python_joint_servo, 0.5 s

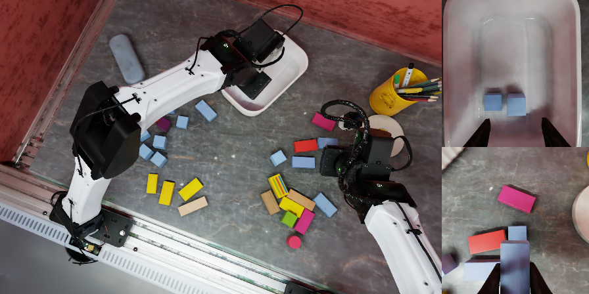R joints 15 93 52 -18 -2 0, 368 -203 76, 50 15 -85, 27 -96 -1, 28. L joints -29 129 109 -44 -2 -4, 474 47 90, 39 -18 -90, -43 -90 0, 52. Camera 125 13 786, 21 7 -97, 35 -94 1
right.servo_j([0.265, 1.617, 0.904, -0.308, -0.028, 0.001])
right.gripper.move(0.028)
left.servo_j([-0.499, 2.251, 1.894, -0.769, -0.026, -0.063])
left.gripper.move(0.052)

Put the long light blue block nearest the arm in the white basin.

right.servo_j([0.344, 1.782, 1.184, -0.348, -0.102, -0.059])
right.gripper.move(0.016)
left.servo_j([-0.470, 2.054, 1.722, -0.770, -0.005, -0.024])
left.gripper.move(0.072)
